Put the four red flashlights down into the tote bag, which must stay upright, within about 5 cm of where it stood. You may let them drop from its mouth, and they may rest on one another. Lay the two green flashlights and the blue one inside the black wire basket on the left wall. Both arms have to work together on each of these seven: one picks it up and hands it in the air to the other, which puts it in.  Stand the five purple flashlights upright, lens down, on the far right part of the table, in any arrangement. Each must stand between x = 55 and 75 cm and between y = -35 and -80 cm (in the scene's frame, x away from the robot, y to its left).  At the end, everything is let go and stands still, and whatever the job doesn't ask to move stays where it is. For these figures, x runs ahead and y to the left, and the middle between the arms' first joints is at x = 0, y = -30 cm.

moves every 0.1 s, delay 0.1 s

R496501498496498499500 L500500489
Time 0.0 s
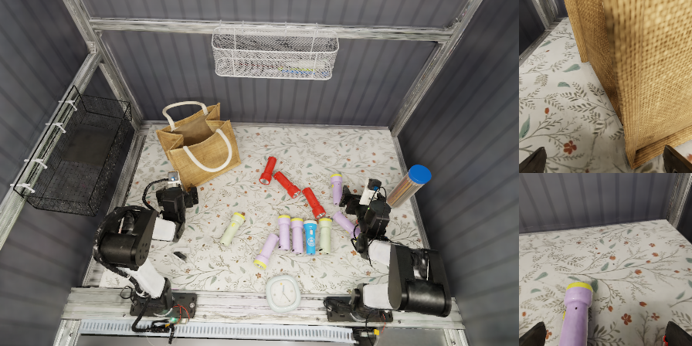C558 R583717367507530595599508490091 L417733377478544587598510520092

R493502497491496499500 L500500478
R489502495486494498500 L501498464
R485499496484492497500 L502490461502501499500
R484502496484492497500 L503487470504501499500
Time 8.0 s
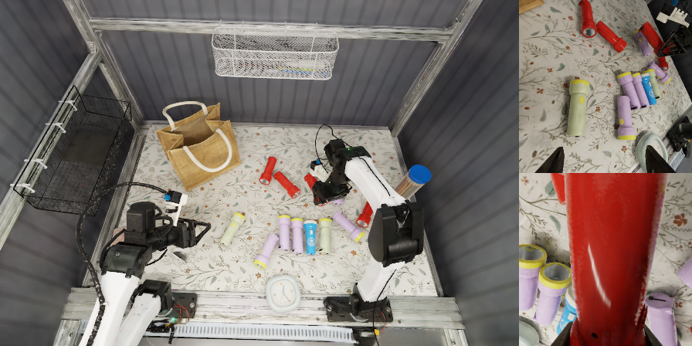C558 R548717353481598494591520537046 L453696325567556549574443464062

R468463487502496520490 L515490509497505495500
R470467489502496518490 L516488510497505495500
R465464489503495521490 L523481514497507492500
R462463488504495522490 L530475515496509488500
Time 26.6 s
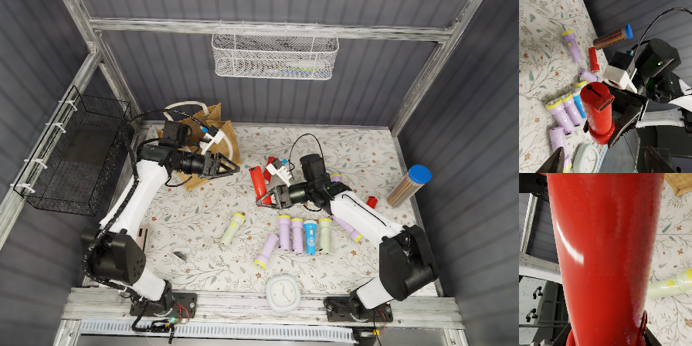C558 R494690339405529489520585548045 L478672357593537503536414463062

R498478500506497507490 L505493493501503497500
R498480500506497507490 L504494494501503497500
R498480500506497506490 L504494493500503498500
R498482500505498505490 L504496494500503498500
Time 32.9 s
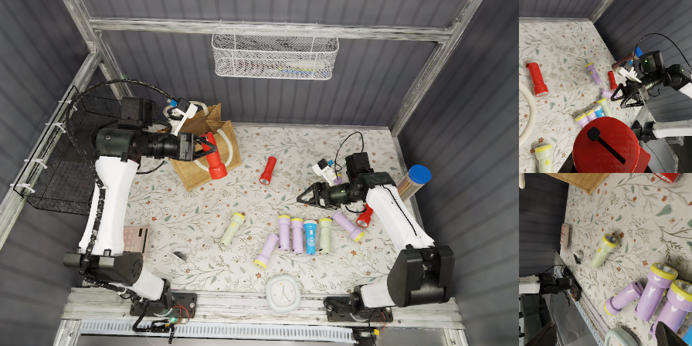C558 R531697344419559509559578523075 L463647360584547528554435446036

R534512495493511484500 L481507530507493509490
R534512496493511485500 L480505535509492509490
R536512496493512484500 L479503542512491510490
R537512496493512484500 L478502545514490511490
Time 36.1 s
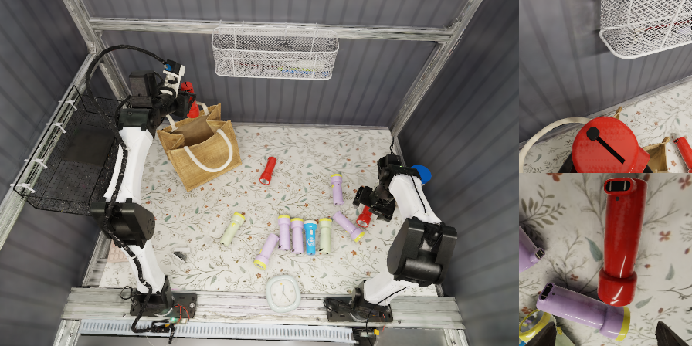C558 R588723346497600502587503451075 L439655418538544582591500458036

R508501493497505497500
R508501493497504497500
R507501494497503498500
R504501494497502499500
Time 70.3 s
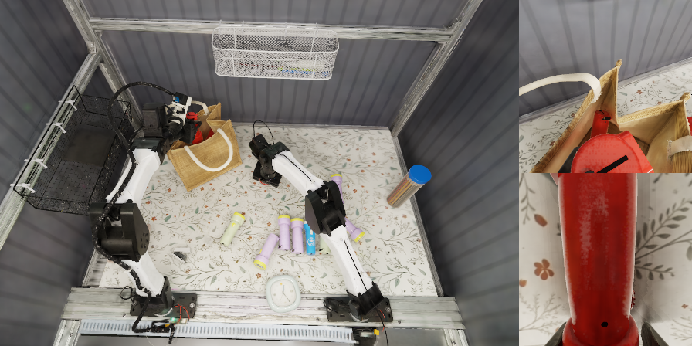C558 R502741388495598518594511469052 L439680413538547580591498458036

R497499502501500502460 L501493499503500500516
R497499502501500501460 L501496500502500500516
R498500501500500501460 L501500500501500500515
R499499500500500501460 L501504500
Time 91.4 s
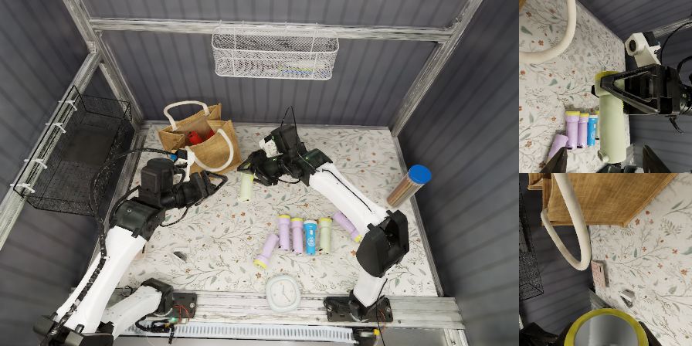C558 R482682361420558516557582493045 L468670345571547553557418497057

R482488514503495511490 L506503495497498497500
R483488514503495511490 L505503496497498497500
R485490513502496510490 L503502499498498498500
R486493511502497508490 L502502500
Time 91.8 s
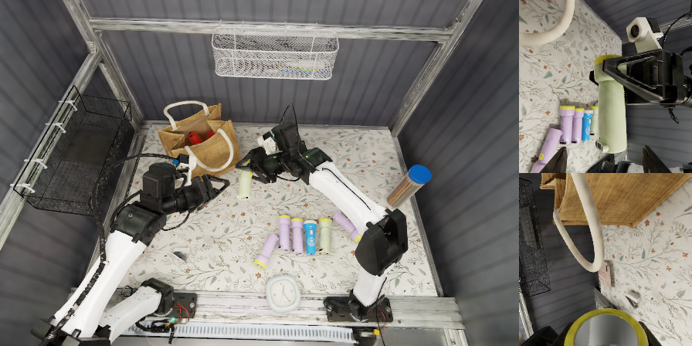C558 R481680362417554515554584495045 L470671342572546552554416499057

R486494510502497507490 L501501502
R486495510502497507490 L501500502
R487495510502497507490 L501501502
R487495510501497506490 L501501502
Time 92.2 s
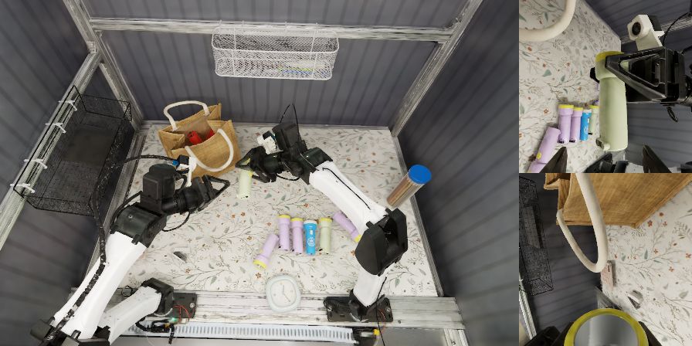C558 R480679362416552515552585496045 L470671342572545552553415500057

R489496509501498505490 L500501502
R493496506502499504490 L500501502
R497496503502499503490 L500501502
R499497501
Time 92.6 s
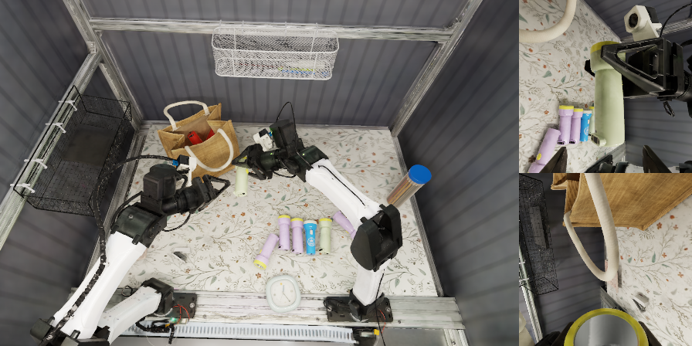C558 R478678365414549514549587497045 L470671342572546553553415500057

hold
hold
R501502499
R501502499
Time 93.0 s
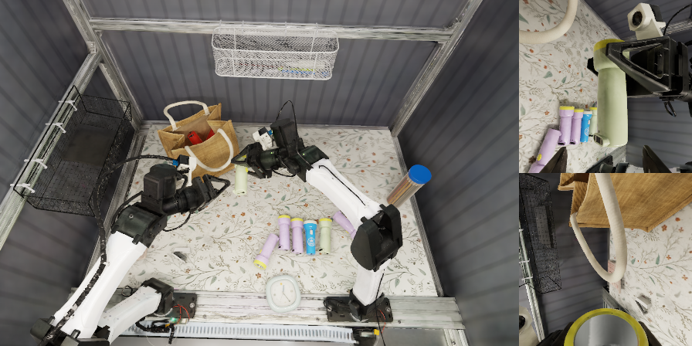C558 R477678365413547514547588499045 L470671342572546553554416501057

R501502499
R501502499
R501502499
R501502499
R501502499
R501502499
R501502499 L507503505
R501502500 L514506511502501500500
R501502499 L522511519
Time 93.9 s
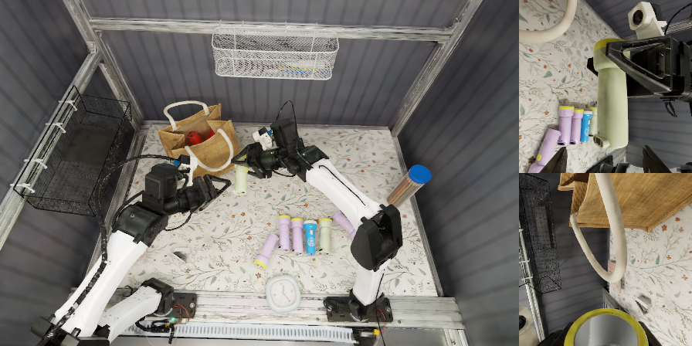C558 R477678365413547514547588499045 L471671343572546552554416500057

R501502499 L526515524503500500500
R501502499 L524515525503499500500
L521512523504498499500
L514505519504498499500
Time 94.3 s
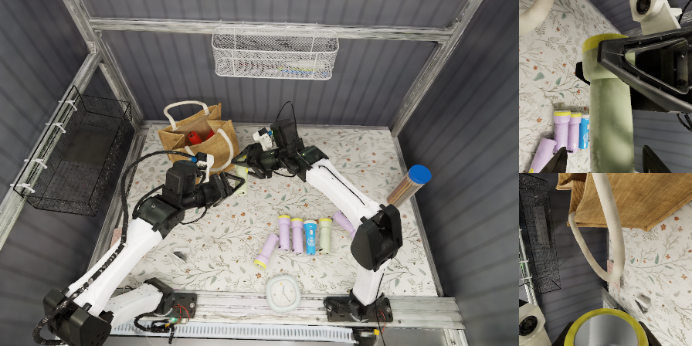C558 R477678365413547513548588498045 L481677348573547550554416498057

L510502515504498499500
L504500510503498499487
L501499506502498499487
L500499503501498499493
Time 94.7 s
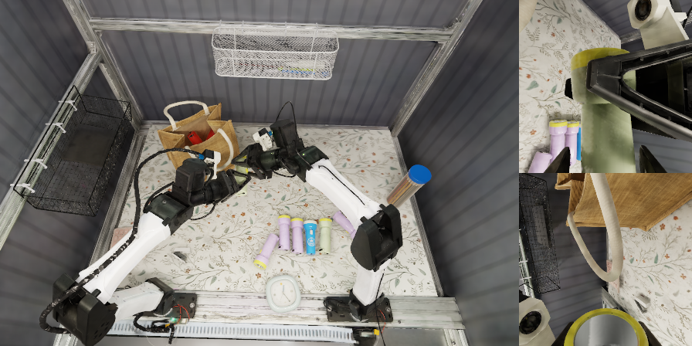C558 R478678365413548513548588498045 L484678352573545551554416496049

hold
L499502501
L499503501
L499503500500499501460
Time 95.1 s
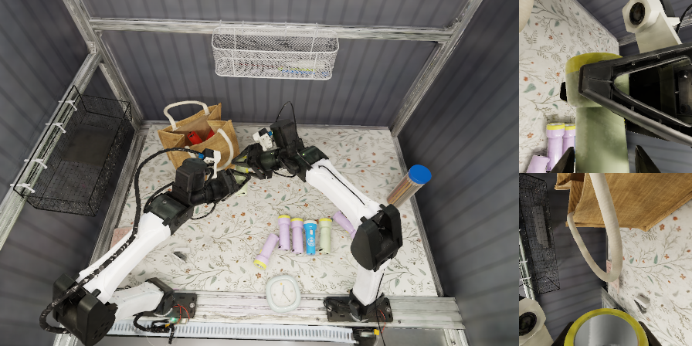C558 R478678365413548513548588498045 L484678352573543552553415496045

L499503500500500501460
L499501500500500500464
L499501500500500500464
L500501500500500500464
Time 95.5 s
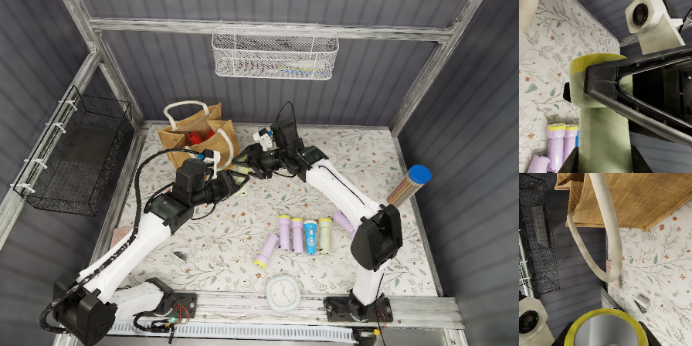C558 R478678365413548514548588498045 L484678353573544553553415496036

R500499500500500500520 L499500499
R500498500499500500520 L499501499
R500498500499500500518
R499499500
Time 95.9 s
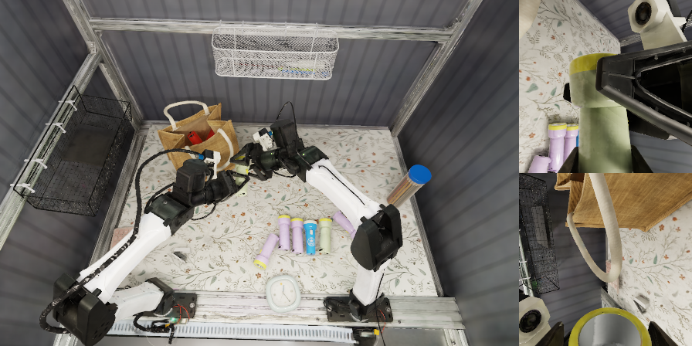C558 R478679365413548514548588498063 L484679352573544553554416497036

R499498500 L500496500
R499498500 L500496500
R509494499 L498495499
R519491498500500500500 L496494498
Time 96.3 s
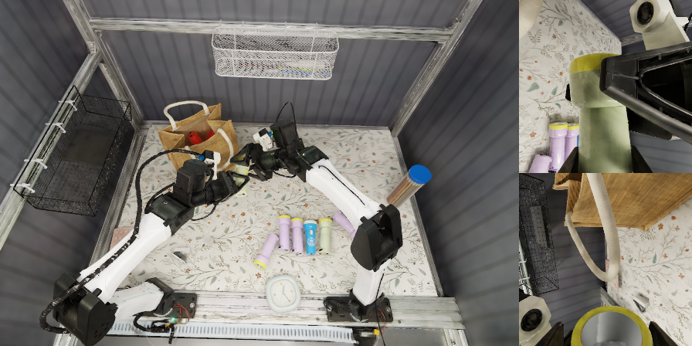C558 R478679365413548513549587498063 L484679352573545552554416497036

R532492493500500497500 L488489497501500502490
R542495488501500494500 L482485496502500503490
R536500485500498494500 L482483497503500503490
R534515482498498491500 L478477500504501505490
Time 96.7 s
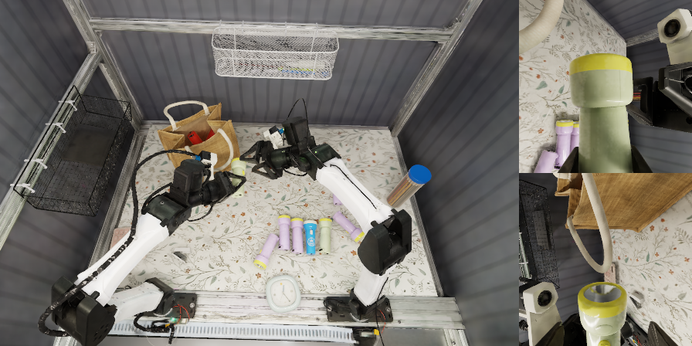C558 R489674364415551516551586497063 L479679352570547554556417500036

R534527481497497488500 L474475502504502508490
R536534480495498485500 L470474505504502510490
R539534481496498484500 L467476506504503513490
R540533481498499484500 L467481506502504515490
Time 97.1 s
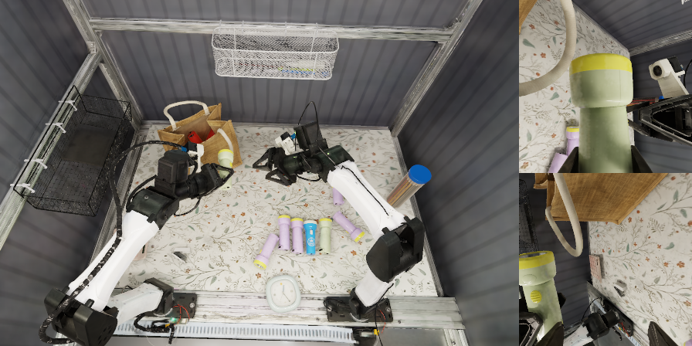C558 R497679359420558513558581495063 L471672355565549558561421498036

R541534480498499483500 L465486507501504516490
R542535479498499483495 L465488507500504516490
R542534480498498483495 L464488505500504517490
R542535480497498482500 L465487505500504517490
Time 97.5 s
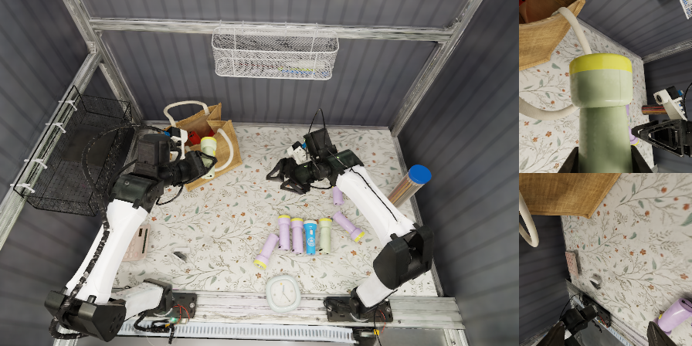C558 R508687354429569512569572493061 L459665360556556561572431497036

R542535480497498482500 L465486506500504517490
R542535479497498482500 L464486506500504517490
R543535478497499482500 L463488507500504517490
R543533479497499482500 L462489507500503517490
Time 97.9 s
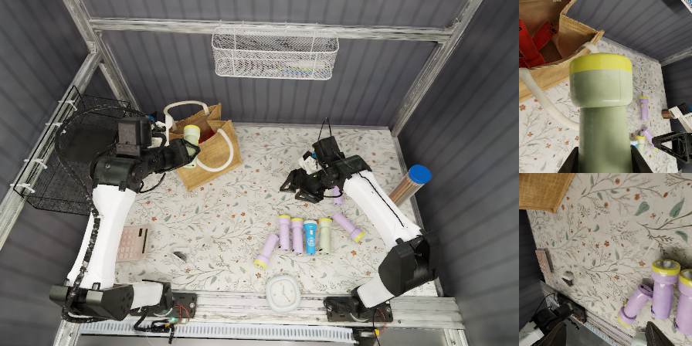C558 R519695349440579510579561492059 L447658365547562562582443495036

R543533479497498482500 L461490507500502517490
R543533479497498482500 L461489508499502517490
R544534478496498482500 L460491508499502517490
R544533477496498482500 L459494509499502518490
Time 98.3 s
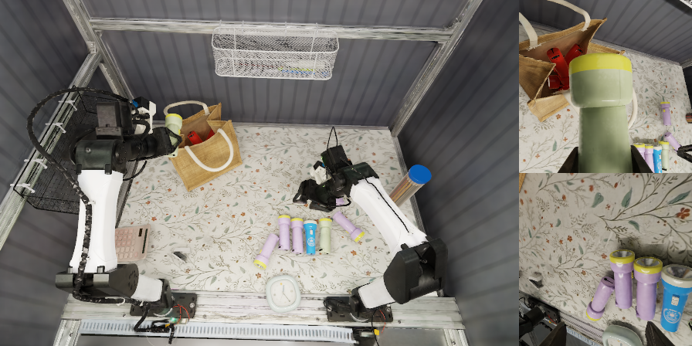C558 R531703344453588509587548490059 L434652370536567565590457494036

R544532478496498482500 L460498508499502518490
R544532478496498482500 L459501509499501518490
R544532477496498482500 L458503510500501518490
R544532477495498482500 L456504511500501518490
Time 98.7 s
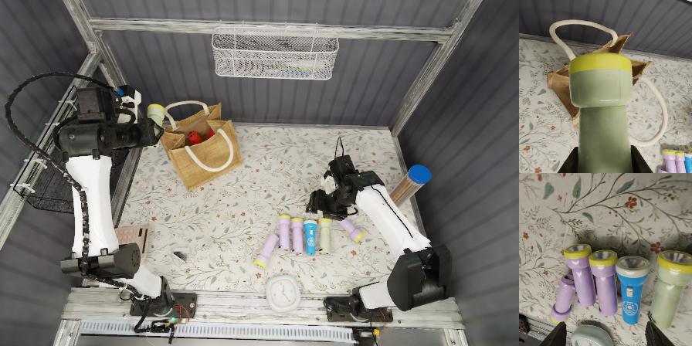C558 R542711339466594507593535489059 L422649375524570567596473494036

R540529478495498483500 L455505512500501518490
R537526480496498484500 L455504514501501519490
R534524481496498486500 L456504514501501519490
R524518486497498490500 L455503515501501519490
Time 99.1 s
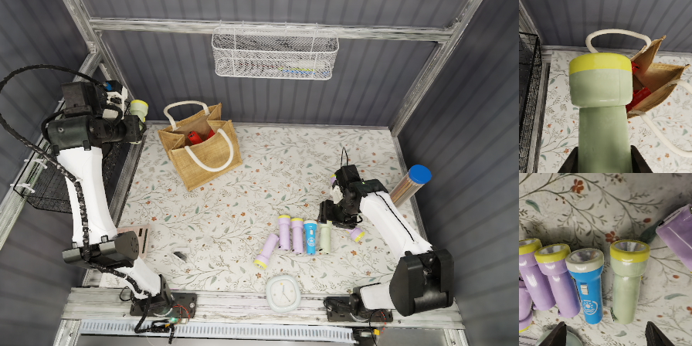C558 R553719334480598504597521488059 L408650379511572568599489495036

R515511491498499493500 L454500517502501519490
R508507493498498495500 L453499518503500519490
R506506493498499497500 L453499518504500519490
R505506492497499497500 L456498518504500518490
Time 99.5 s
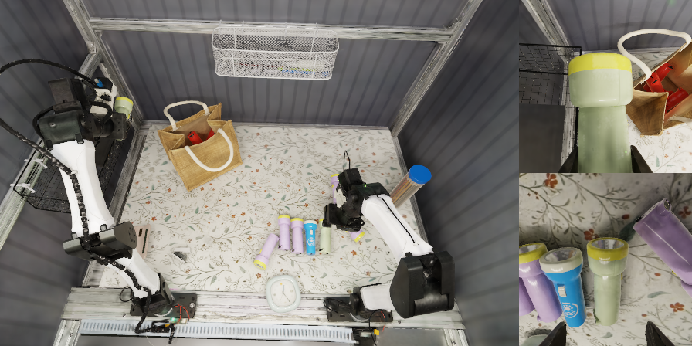C558 R556721333485599504598516488059 L395651383498573569600506496036

R505506492497499498500 L459497518504501517490
R504506493497499498500 L465496517504501515490
R503504494 L470496515504501513490
R502502496 L476495513504500511490
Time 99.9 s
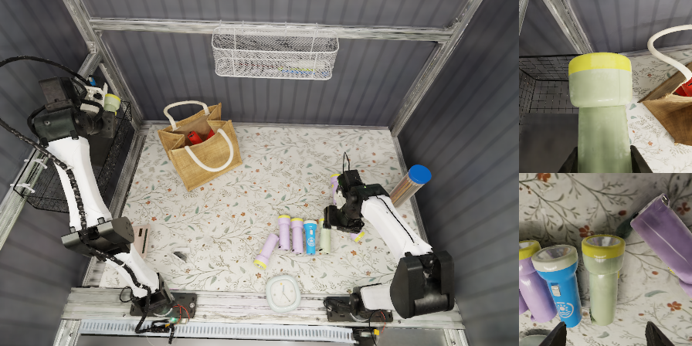C558 R557722331486599502598514489059 L383652388487570570598522496036

R501501497 L479495512504500509490
R501501497 L481497511503500507490
R501501498 L482499510502500506490
L483500509502500505490
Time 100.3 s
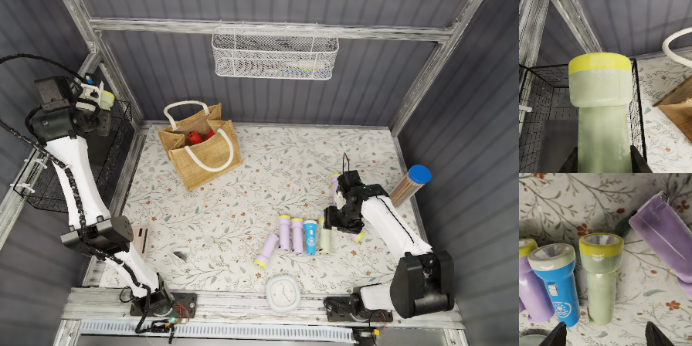C558 R558722331487599501599513489059 L379652390483567572596528497036

L485497509502500505490
L485496509503500506490
L487496508503500505490
L490498506502500503490
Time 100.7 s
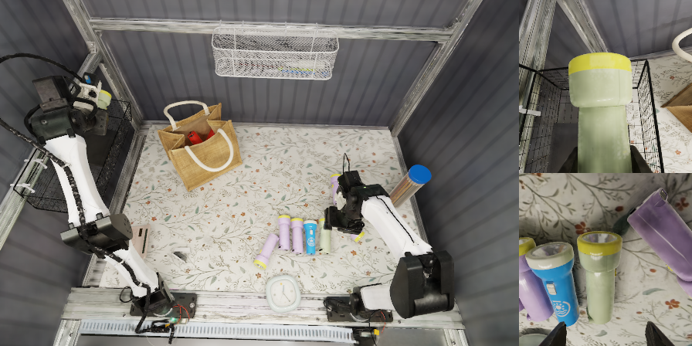C558 R558722331487599501599513489059 L376651391480566573595532497036

L492500505
L493501505
L494501505
L494501505
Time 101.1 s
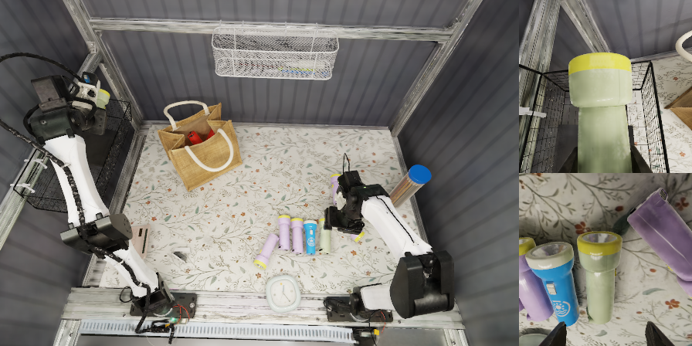C558 R558722331487599501599513489059 L375651391480566573595533497036

L495499504
L497497503
L499496502
L500496501
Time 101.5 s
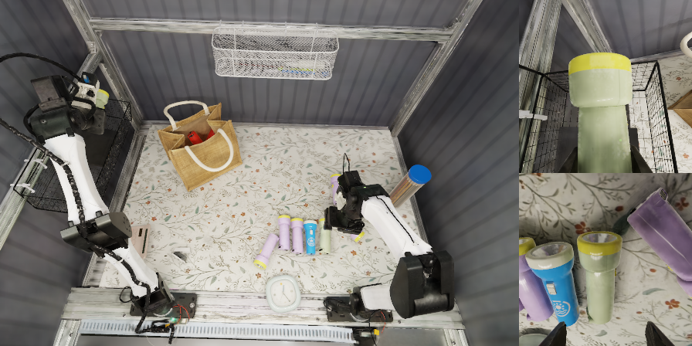C558 R558722331487599501599513489059 L374651392479565573594533498036

hold
hold
L501502500
L501503500
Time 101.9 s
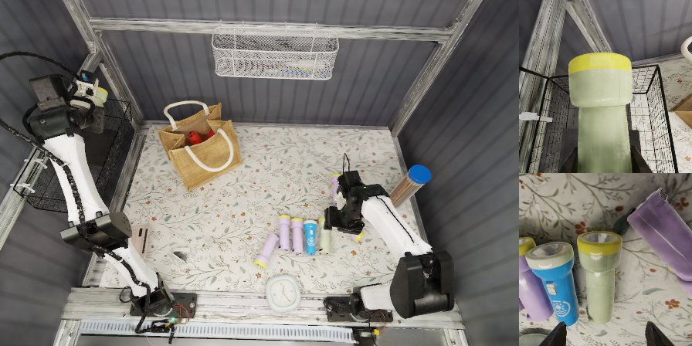C558 R558722331487599501599513489059 L374650392479564574594534498036

L501503500
L501503500
L501503500
L501503500
L501503500
R498505500 L501503500
R497511501 L501502500
R495521502
R493528503501501500500
R492531505502502500492 L497510499497499500490
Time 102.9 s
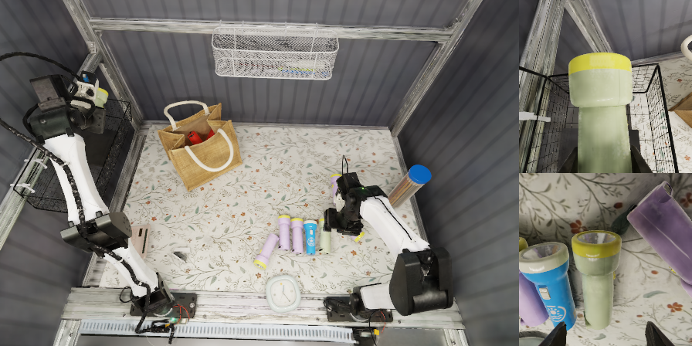C558 R558726330487599499599513489059 L374651393479564573594534498036

R490530508504502501492 L494519499494498500490
R490526510504502501490 L488531498489496500490
R491523511505502501494 L483536497487494501490
R492514510505501501500 L485530496488495501490
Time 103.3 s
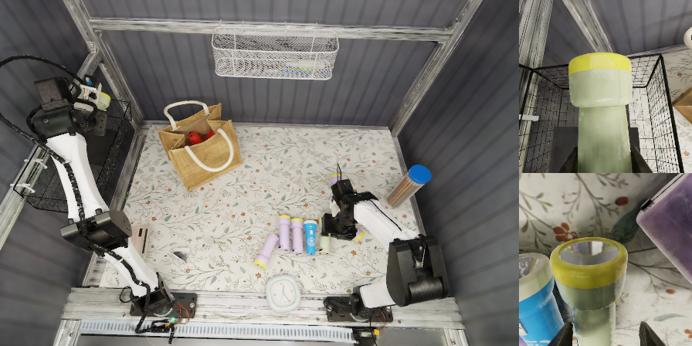C558 R556736330487599498598513488048 L373657393479569570595532497036

R494512508504501500500 L486530493487495501490
R494511507503501500500 L486528491487495501490
R495509505 L488524491488495502490
R497506503 L488519492490495502490
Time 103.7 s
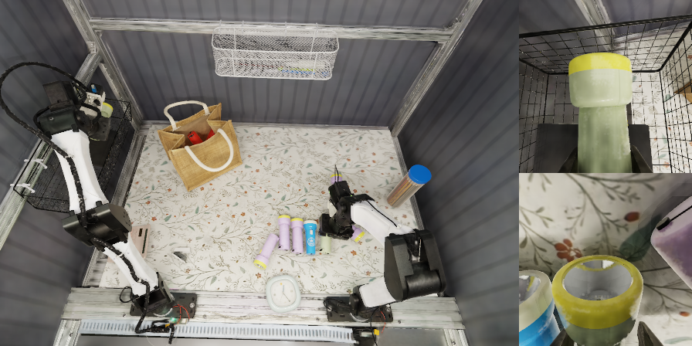C558 R555739331486599500598514488047 L369667393477577560595532496036

R497502503502501500495 L492509492493496502490
R497501502502501500495 L494501493496497502490
R498501502 L496497493498498502490
R498501501 L497496494498498502490
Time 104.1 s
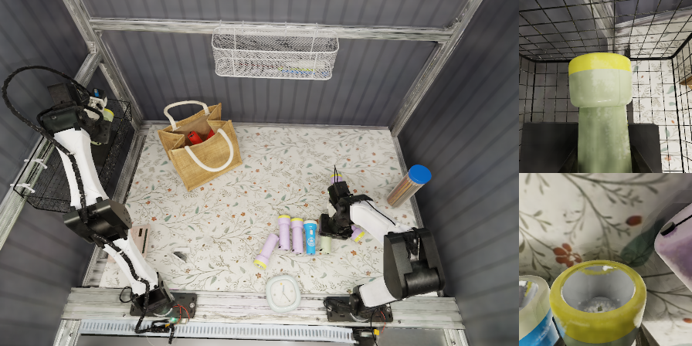C558 R555740332486599500598514487042 L368671393475580555595532496036

R498501501 L497497494498498502490
L497497494
R499500501501500499460 L498499496499499501516
R500500501501500499460 L499499497499499501516
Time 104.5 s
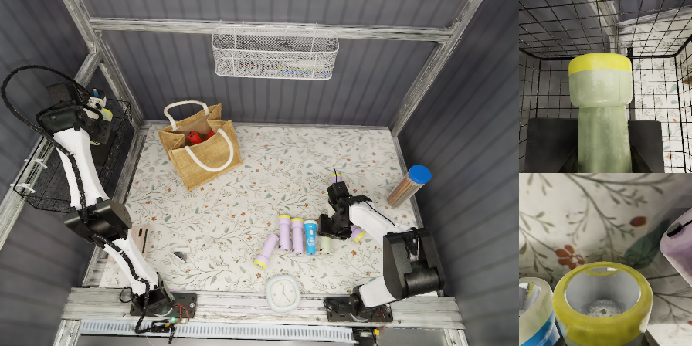C558 R554741332486599501598514487038 L367671392474580554594533497036

R501499500500500499466 L499499498499500500515
R500499500500500500466 L500499498
R500499500500500500466
L500506500
